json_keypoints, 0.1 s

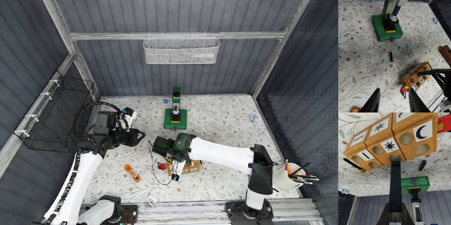R 224 -9 162, 48 -15 -87, 30 95 0, 17. L 268 185 254, 51 -54 -67, -42 -83 35, 39. Camera -122 54 880, 63 -1 -77, -2 -100 -1
{"right": {"points": [166.9, 8.6, 265.6, 218.4, -26.6, 161.5, 229.6, 8.4, 161.6]}, "left": {"points": [207.5, 249.9, 334.7, 255.7, 160.3, 264.6, 280.8, 209.5, 243.8]}}

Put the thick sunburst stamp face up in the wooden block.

{"right": {"points": [166.4, 9.0, 260.5, 219.3, -19.5, 156.1, 225.8, 0.8, 156.0]}, "left": {"points": [207.5, 249.9, 334.7, 255.6, 160.5, 264.4, 280.6, 209.5, 243.6]}}
